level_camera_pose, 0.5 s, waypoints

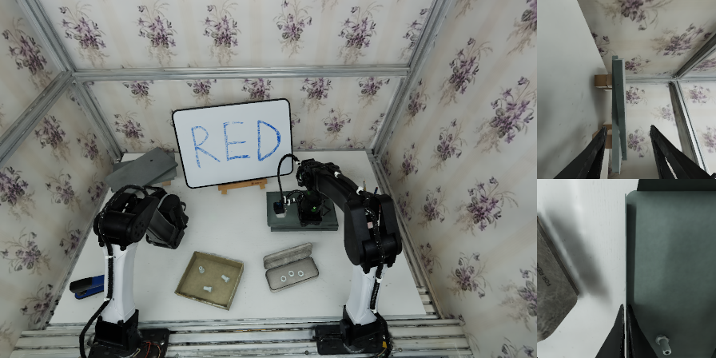R 119 794 485, -15 99 -3, -3 2 100, 2. L -431 782 600, -75 1 66, 0 -100 2, 50. Camera 863, 0 76 65, 100 0 0
R530699371485599497497502600002 L392695400425501566500400502050

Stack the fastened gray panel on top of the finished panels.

R529702372485599498497501600000 L392695400425501566500400502051
